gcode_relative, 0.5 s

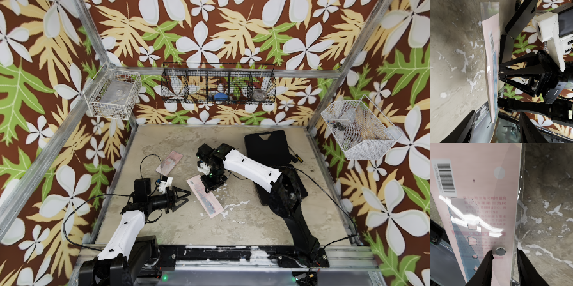R 246 73 108, -18 23 -96, 55 -78 -29, 29. L 202 172 133, 33 -89 -32, 20 -27 94, 51. Camera -103 56 882, 63 0 -78, 1 -100 1

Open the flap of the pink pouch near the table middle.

T1 G91 G1 X-0.3 Y0.5 Z-0.2 A-0.1 B0.1 C-0.1 S0.0
T2 G91 G1 X0.0 Y0.0 Z0.0 A0.0 B0.0 C0.0 S50.2
